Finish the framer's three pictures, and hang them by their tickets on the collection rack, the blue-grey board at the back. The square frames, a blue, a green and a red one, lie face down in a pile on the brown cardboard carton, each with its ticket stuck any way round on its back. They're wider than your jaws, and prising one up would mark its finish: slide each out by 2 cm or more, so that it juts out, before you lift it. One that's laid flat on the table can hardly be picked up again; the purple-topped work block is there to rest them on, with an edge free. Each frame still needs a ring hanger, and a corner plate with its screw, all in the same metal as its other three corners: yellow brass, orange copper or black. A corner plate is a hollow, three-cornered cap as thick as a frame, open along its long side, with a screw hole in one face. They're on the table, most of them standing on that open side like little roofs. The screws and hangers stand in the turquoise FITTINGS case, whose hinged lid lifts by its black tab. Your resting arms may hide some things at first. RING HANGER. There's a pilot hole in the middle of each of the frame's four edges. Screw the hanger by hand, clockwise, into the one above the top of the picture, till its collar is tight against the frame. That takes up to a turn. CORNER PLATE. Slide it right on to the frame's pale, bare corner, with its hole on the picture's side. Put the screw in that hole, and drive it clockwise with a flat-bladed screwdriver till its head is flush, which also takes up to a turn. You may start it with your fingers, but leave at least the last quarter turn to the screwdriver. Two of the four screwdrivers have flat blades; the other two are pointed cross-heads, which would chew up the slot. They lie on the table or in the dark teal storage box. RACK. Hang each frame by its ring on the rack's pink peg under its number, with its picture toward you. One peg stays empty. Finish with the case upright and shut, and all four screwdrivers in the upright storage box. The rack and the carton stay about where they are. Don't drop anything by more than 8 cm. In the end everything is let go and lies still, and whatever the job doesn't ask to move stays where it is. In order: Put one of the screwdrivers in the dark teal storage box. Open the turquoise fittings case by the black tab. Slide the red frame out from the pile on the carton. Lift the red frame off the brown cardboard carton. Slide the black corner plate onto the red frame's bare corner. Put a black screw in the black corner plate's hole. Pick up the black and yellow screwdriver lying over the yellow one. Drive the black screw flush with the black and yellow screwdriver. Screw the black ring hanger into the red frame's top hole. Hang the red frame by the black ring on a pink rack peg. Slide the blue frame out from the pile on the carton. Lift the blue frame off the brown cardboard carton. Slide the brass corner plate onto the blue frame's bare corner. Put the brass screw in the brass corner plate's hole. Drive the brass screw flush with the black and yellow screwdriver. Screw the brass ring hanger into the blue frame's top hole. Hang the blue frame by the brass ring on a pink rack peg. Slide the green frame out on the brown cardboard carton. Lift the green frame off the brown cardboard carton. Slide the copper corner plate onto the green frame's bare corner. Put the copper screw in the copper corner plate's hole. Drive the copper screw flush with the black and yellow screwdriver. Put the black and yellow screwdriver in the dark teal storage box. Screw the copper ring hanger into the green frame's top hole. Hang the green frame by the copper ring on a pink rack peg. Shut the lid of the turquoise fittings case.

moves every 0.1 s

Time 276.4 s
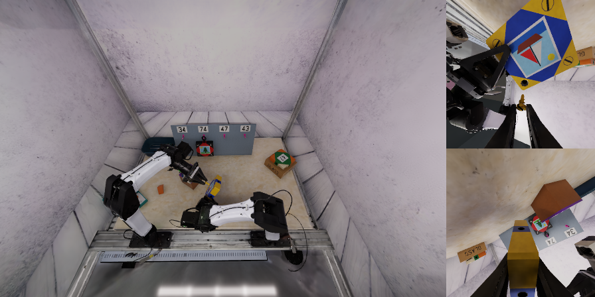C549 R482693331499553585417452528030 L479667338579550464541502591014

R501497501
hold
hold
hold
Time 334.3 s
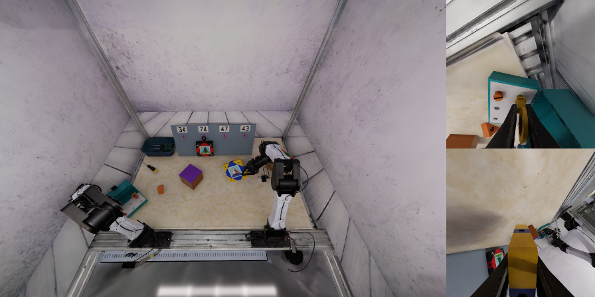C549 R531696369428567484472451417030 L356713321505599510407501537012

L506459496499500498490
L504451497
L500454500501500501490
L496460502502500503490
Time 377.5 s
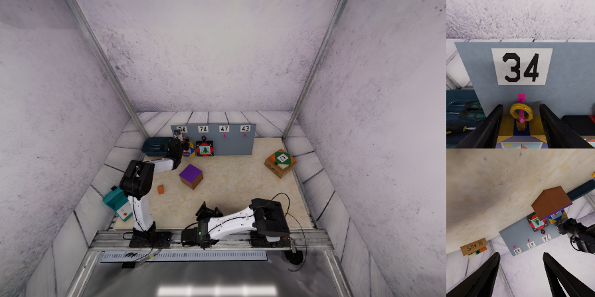C549 R484693320497550587414454523064 L431679430497519598600498503055

L500503499
L500503499
L500501489
L500498478
L500496467500499500500
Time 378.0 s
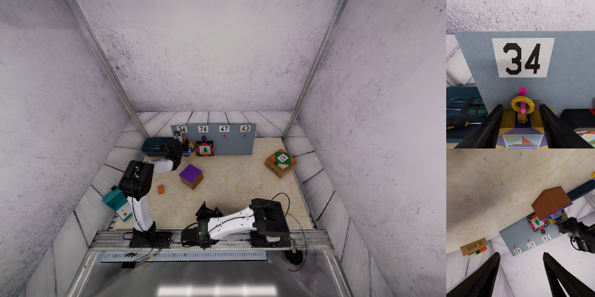C549 R484693320497550587414454523064 L431681427497523597600499503055

L501490461
L503485466503499499500
L504483471504500499500
L502486482504500499500
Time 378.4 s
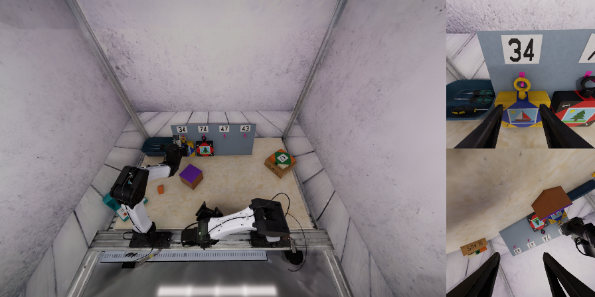C549 R484693320497550587414454523064 L431680417498523597600500502055

L500490489503499499500
L500492495503499499500
L501494496
L501493496
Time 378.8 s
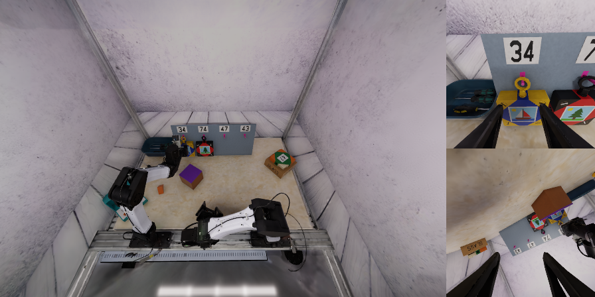C549 R484693320497550587414454523064 L431679416497523597600500503055

L501493496
L501493496
L501493497
L500495499
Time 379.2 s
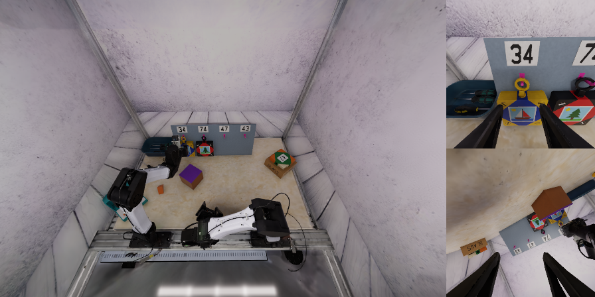C549 R484693320497550587414454523064 L431677415497521598600499503055

hold
hold
L500503500
L500503500
L500502500
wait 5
R508499514499506498460
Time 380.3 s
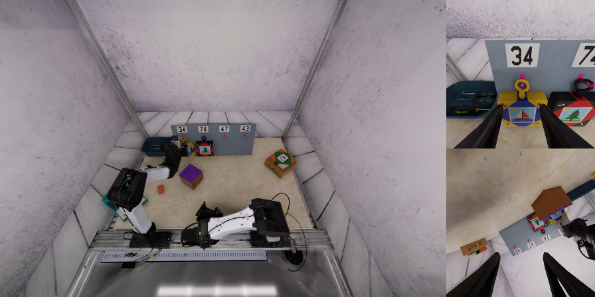C549 R484693320497550587414454523055 L431677415497520598600499503055

R515498529498512495460
R530498549493521493460
R541498560490528492475
R554501560485532493486
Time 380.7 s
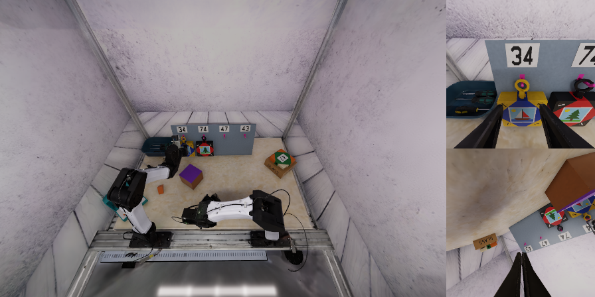C549 R493691336519555582422458546000 L431677415497520598600499503055

R559503554481533495500
R563505545478534499500
R564505540476534503500
R563505535476534509500
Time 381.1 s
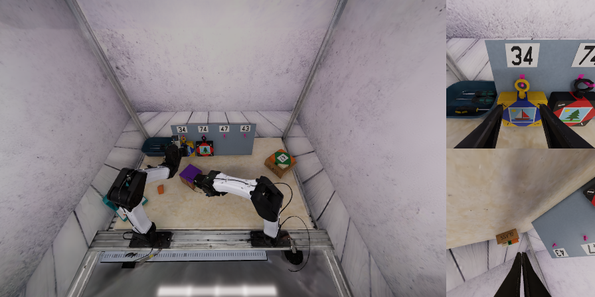C549 R512690355545569557449467580000 L431677415497520598600499503055

R560505532476534513500
R556505530478532518500
R551506531480530522500
R549506534484528526500
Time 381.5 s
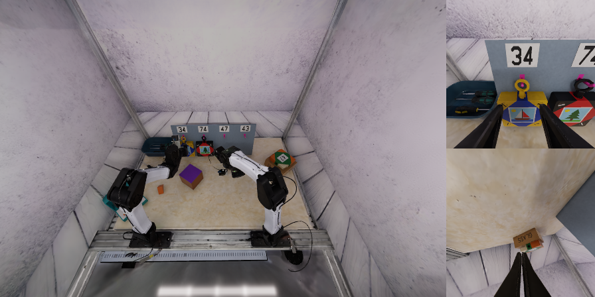C549 R533689370545585526491475596000 L431677415497520598600499503055

R548505539487526529500
R548504544493523530500
R549503548497521530500
R551503548502518528500
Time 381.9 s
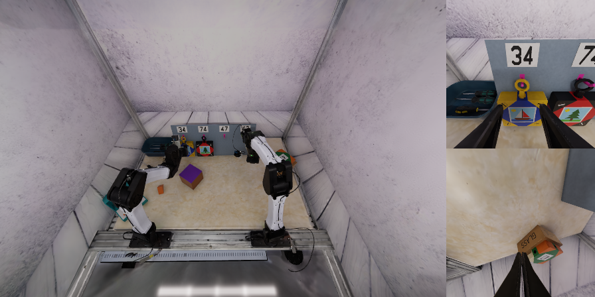C549 R554688387526596513528480594000 L431677415497520598600499503055

R552503550506515526500
R554505547510513523500
R556504548513512521500
R560505546515512519500
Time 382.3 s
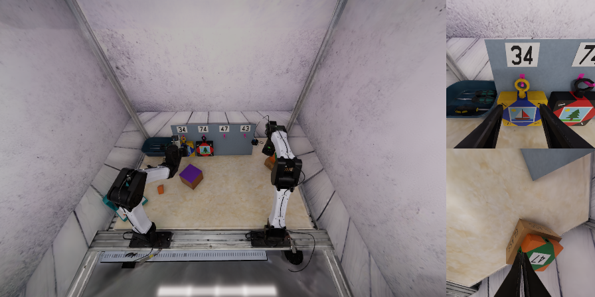C549 R576689401509598519550479584000 L431677415497521598600499503055

R564504546517512517500
R567505541518512514500
R569506537518512512500
R563506529516511510500
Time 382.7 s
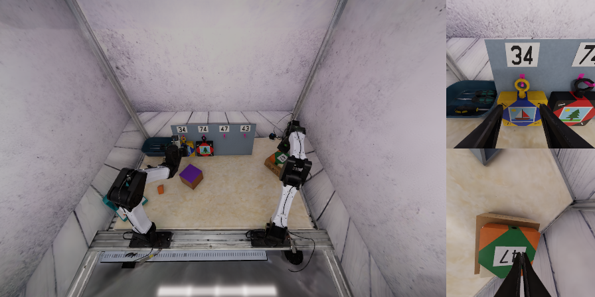C549 R602691411503594533567474570000 L431677415497521598600499503055

R557506525515509508500
R542505517512507506500
R531504513510505505500
R515502511507502504500
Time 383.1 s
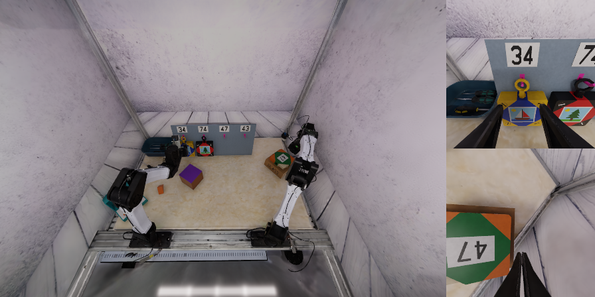C549 R618693413504591540574471560000 L431677415497521598600499503055

R505501511506500503500
R498500511505499503500
R497501509504499503500
R497502508503499503500
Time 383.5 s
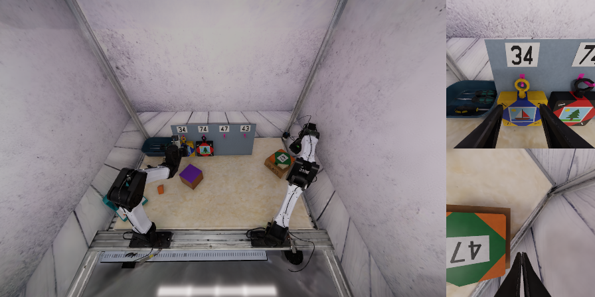C549 R619693414503591542575470559000 L431677415497521598600499503055

R497502508503499503500
R498502507502499502500
R499502505
R500500503
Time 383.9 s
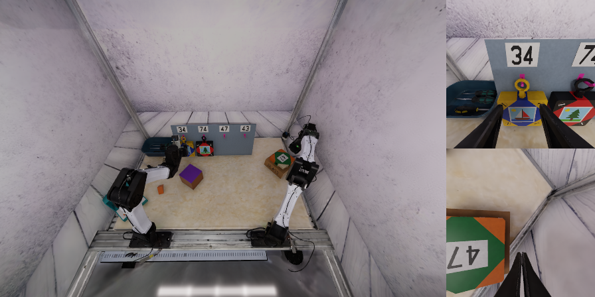C549 R619694416501590544575470560000 L431677415497521598600499503055

hold
hold
hold
hold
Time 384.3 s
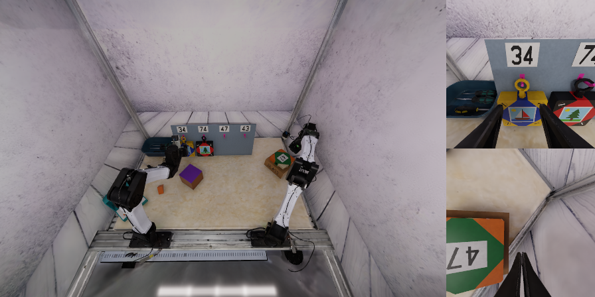C549 R619693416501590545575470559000 L431677415497521598600499503055

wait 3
R499501499
hold
R502509500500502501500
R504517501501504501500
R504518500501504501500
R504515500
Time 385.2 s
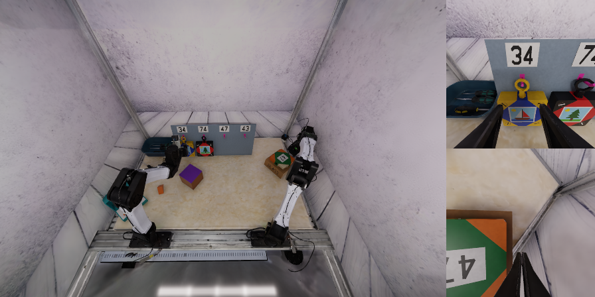C549 R618701415499591542577474558000 L431677415497521598600499503055

R506503504504502498500
R506500505505501497500
R505497503504501498500
R503496501503500498500
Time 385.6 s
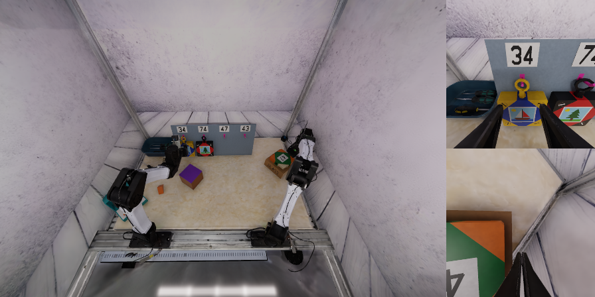C549 R619704416500590543577473558000 L431677415497521598600499503055

R503494500503500498500
R501498498
R501500497
R501497497502500499500
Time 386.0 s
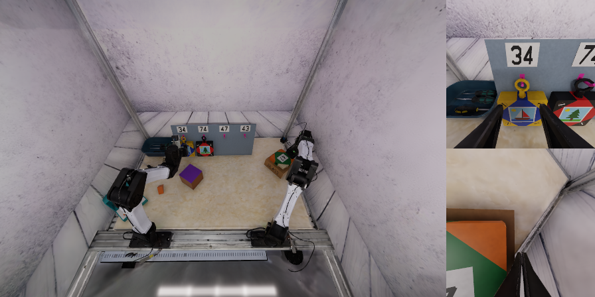C549 R618708416500591542577474558000 L431677415497521598600499503055

R502490499503500498500
R502487499503500498500
R502487499503500499500
R502486498
